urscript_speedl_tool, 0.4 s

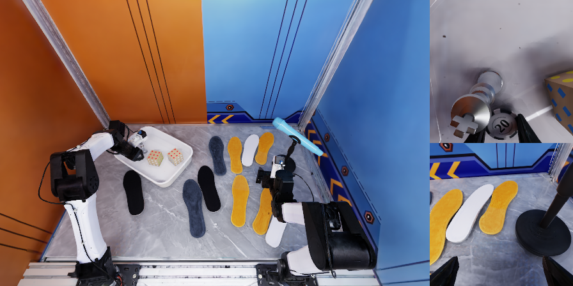R 249 708 442, 8 41 91, 100 1 -9, 92. L -393 759 564, 20 93 31, 85 -1 -53, 37. Camera 788, 0 76 65, 100 1 0

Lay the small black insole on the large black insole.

speedl(in_tool([0.000, 0.000, 0.000, 0.00, 0.00, 0.00]), a=5) # right
rq_move(0) # right
speedl(in_tool([-0.001, 0.001, -0.003, -0.01, -0.02, -0.01]), a=5) # left
rq_move(109) # left
